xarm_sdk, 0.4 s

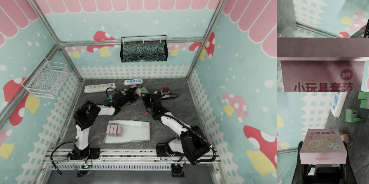R 354 -124 194, 82 47 -33, -28 -19 -94, 36. L 422 -80 164, 63 -78 -2, 26 19 95, 65. Camera -152 -93 922, 60 0 -80, -3 -100 -2
right.set_servo_cartesian([354.5, -124.4, 193.9, -109.4, -1.5, -59.9])
right.set_gripper_position(330)
left.set_servo_cartesian([421.8, -79.9, 164.4, 91.0, 18.6, 39.2])
left.set_gripper_position(593)

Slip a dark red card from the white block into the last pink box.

right.set_servo_cartesian([337.2, -164.4, 217.7, -110.5, -0.7, -61.6])
right.set_gripper_position(257)
left.set_servo_cartesian([421.8, -80.0, 164.5, 90.9, 18.6, 39.2])
left.set_gripper_position(552)
